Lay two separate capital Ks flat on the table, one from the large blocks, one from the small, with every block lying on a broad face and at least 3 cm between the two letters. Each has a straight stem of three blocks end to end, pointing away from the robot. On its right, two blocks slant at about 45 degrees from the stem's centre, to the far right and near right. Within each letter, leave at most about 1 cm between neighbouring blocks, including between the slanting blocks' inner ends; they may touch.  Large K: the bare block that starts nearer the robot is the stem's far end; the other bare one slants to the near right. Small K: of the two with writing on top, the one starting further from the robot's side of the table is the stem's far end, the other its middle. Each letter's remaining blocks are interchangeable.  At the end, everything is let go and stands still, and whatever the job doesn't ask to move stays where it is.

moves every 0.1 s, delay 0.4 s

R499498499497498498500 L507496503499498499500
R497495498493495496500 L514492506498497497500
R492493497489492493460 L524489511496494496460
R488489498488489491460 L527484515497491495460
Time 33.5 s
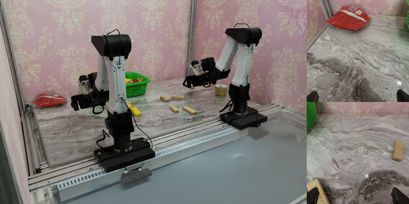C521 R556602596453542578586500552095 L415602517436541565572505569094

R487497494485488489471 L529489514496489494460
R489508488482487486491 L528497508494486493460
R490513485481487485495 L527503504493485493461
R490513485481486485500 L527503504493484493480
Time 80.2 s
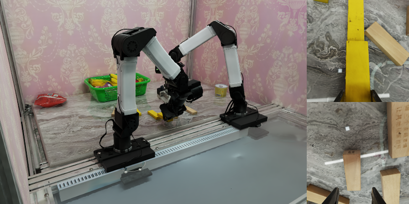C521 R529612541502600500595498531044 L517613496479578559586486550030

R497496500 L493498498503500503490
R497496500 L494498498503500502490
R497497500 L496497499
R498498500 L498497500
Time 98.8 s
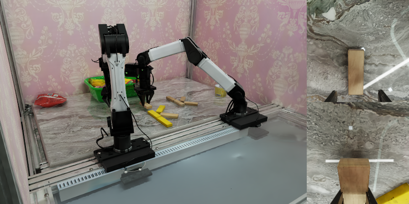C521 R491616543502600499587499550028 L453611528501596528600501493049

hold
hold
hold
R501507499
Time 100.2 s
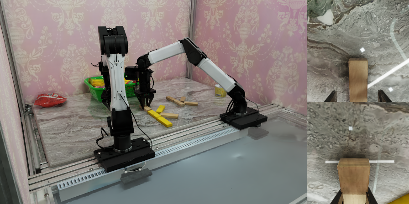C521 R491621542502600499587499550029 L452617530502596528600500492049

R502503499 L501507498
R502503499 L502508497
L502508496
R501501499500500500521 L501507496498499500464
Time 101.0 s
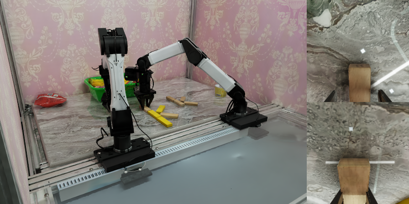C521 R491621542501600499587499550031 L452620531502596528600500492040

R498496500 L500500500499500500490
R498476500 L500480497
R498457500 L500460495
R505452503 L508457496500498500490
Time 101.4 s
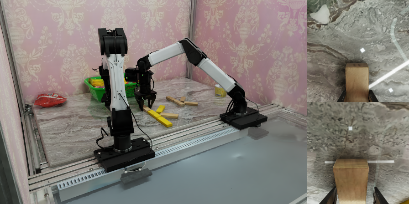C521 R491622542502600499587499550048 L452621531502596528600500492024

R514457505 L516457499502497501490
R531467508500500499537 L528465501503495501490
R538469513500499500537 L536473502502493500490
R539470518501499502519 L537477504502491500490
R536471522502499504500 L536477506503489501490
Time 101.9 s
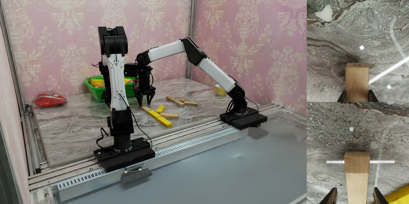C521 R490616542501600499587499550048 L453616530502597525600500493024

R533474521502499505500 L535476509504488501490
R532477520502498506500 L535476510505488501490
R532480520502498505500 L535478510505487501490
R533481520502498505500 L534481509504487501490
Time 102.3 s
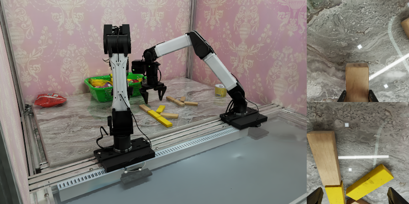C521 R504611544506600498587496549085 L466612530502597523600499496024

R532482520502498505500 L534484509503487500490
R533482520502498505500 L534488509502487500490
R533483520503497505500 L534493507501487501490
R534483519503497505500 L534494506500487501490
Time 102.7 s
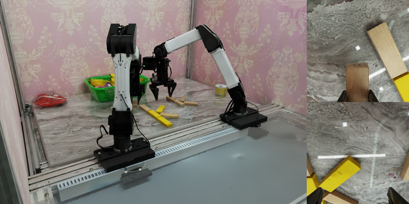C521 R516608548506600498587496549085 L480609532499597525600500504024

R534485519503497505500 L534493506500487501490
R534485519502497504500 L533492507501487501490
R535486519502497504500 L533493506501487501490
R535487518502497504500 L533494505501488502490
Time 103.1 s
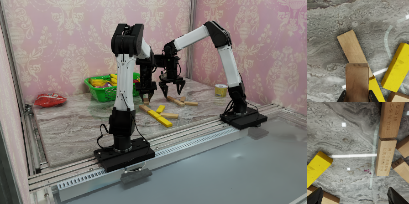C521 R529606553505600498588497548085 L493607535497597526599499512024

R536487517502496503500 L533496505501488502490
R536487517502496503500 L533496505500488502490
R536488517503496503500 L532496506500488502490
R538489517502496503500 L532496506500488502490
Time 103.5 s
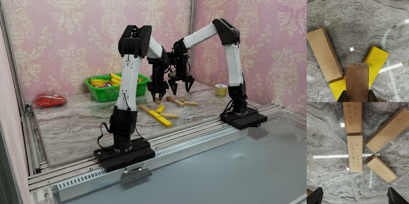C521 R541605558504600498588498547085 L507607537495597526598499521024

R537489517502496503500 L531497504500488502490
R537489517503496503500 L531498503500488502490
R537490515502495503500 L530499502500488503490
R535490514502495502500 L528500503500489503490
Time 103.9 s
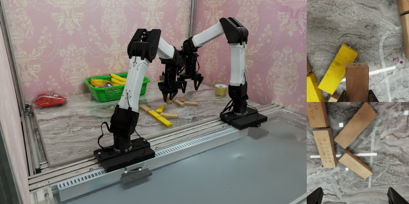C521 R554604563503600498588498547085 L521608540493597525596499529024

R524490511502495502500 L516499500499491503490
R520491508502495502500 L510499499499492503490
R519491506502495502500 L506499499499493504490
R520491506502496502500 L508499502500494504490
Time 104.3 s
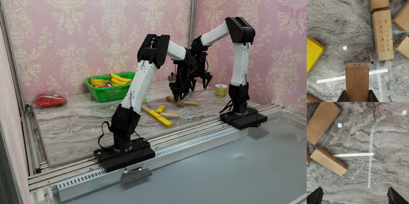C521 R566603568503600498589499546085 L535610543492596526593497538024

R518491507502497502500 L508500500500495504490
R512491504501497502500 L503499497499496504490
R510492503501497502500 L499499497499497504490
R509491502501497502500 L496499499499497503490
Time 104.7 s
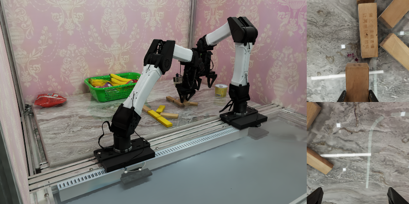C521 R573603571502600499588499548085 L542611544491597525590497544024

R510491502 L496501500500497503490
R510491502 L497503499500498503490
R510491502 L498503499500498503490
R508491501 L498501500501498503490
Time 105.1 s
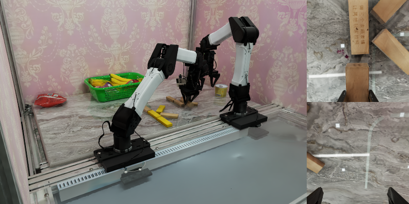C521 R577602573502600499587499549085 L546613544490597524588498547024

R505491500 L498498501501499503490
R503491499 L497495501501499503490
R502491499 L496494501
R501491499 L495494500
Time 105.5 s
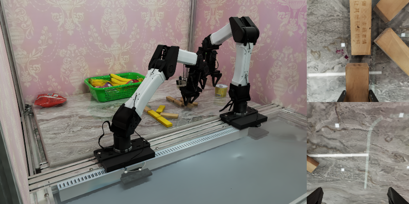C521 R580602574502600499587499549085 L546615544489597522587499549024

R501492499 L494495499501500503490
R500495500 L495495500
R499497501 L497496500
R499498502 L498496499
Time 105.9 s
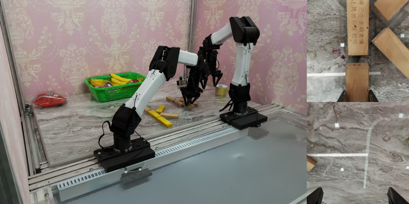C521 R581602574502600499586499550085 L547616544489597523587498550024

R498498502 L499496499
R498498502 L500497499
R498499502 L500497500
R498499501 L500497500
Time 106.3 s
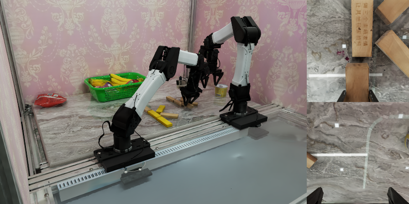C521 R582600573502600500586499551085 L546616544486596523587500550024

L500497500
L500497500
L500497500
L500496501
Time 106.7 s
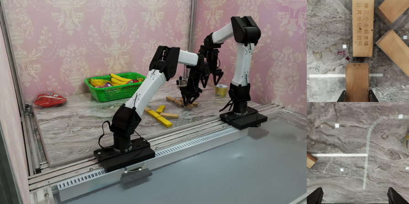C521 R582600574501600500586499551085 L546616544486596523587501550024

L501495501
L501495502
L501495502
L501496501
L501497501
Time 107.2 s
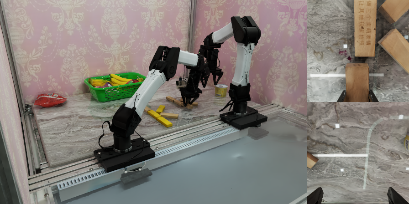C521 R581600574501600500586499551085 L545616543485596523587502550024

hold
hold
hold
hold
